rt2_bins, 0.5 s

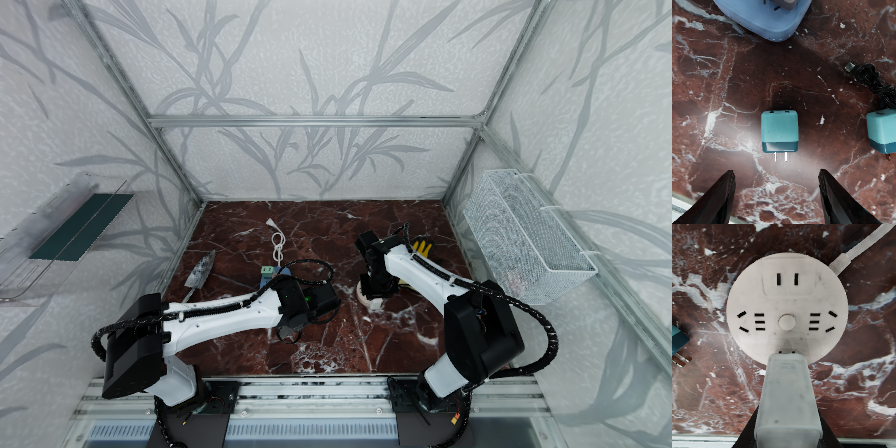R 246 -183 87, -4 -1 -100, 6 -100 1, 30. L 180 59 89, 26 16 -95, 47 -88 -2, 61. Camera -48 -58 797, 64 0 -77, 0 -100 0

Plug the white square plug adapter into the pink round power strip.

0 128 129 120 128 127 128 255 128 128 128 128 128 128 88
